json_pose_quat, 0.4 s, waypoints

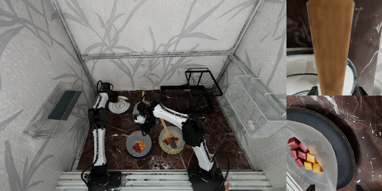R 247 42 95, -23 24 -94, 72 -61 -33, 44. L 625 278 37, 50 -38 -78, 75 -27 60, 41. Camera -132 36 904, 67 1 -75, -3 -100 -4
{"right": {"position": [0.247, 0.042, 0.095], "rotation": [0.161, -0.896, -0.411, 0.056], "gripper": 0.044}, "left": {"position": [0.625, 0.278, 0.037], "rotation": [0.310, 0.790, 0.518, 0.110], "gripper": 0.041}}

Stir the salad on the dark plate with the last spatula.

{"right": {"position": [0.243, 0.040, 0.089], "rotation": [0.160, -0.894, -0.414, 0.066], "gripper": 0.034}, "left": {"position": [0.626, 0.270, 0.026], "rotation": [0.300, 0.796, 0.515, 0.107], "gripper": 0.028}}
